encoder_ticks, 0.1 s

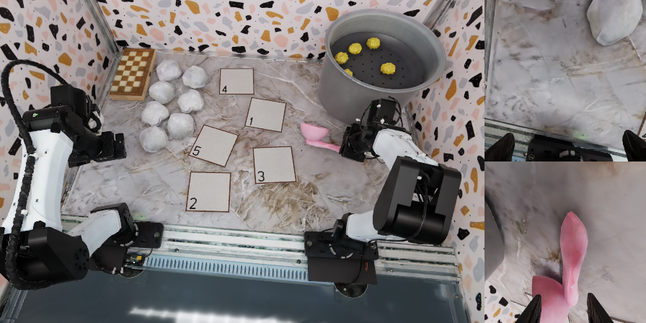R joints -13 80 42 -28 -12 94, 302 -332 71, 44 12 -89, -88 25 -40, 40. L joints 13 57 55 -75 -1 -1, 173 347 170, 24 6 -97, 25 -97 0, 91. Camera -169 -36 844, 45 2 -89, 5 -100 0
1903,2958,2523,1734,1906,3119,40,2198,2697,2672,1199,2040,2036,91

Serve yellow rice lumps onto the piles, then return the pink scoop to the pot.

1903,2958,2507,1753,1920,3130,40,2198,2697,2672,1199,2040,2036,92
